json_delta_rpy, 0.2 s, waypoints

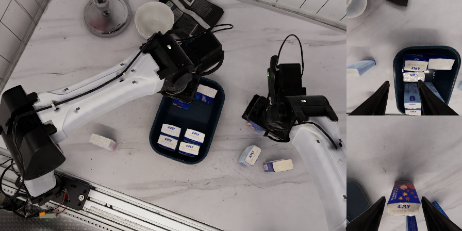R 358 -182 68, 16 -3 -99, -21 -98 0, 70. L 350 68 110, 17 3 -99, 0 -100 -3, 58. Camera 145 0 751, 20 7 -98, 34 -94 0

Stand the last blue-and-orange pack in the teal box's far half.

{"right": {"position": {"x": -2.3, "y": -0.9, "z": -3.9}, "rotation": {"roll": 0.0, "pitch": -0.3, "yaw": 0.6}, "grip": 0.79}, "left": {"position": {"x": -4.1, "y": 33.4, "z": 17.9}, "rotation": {"roll": -1.3, "pitch": -0.7, "yaw": -0.2}, "grip": 0.71}}
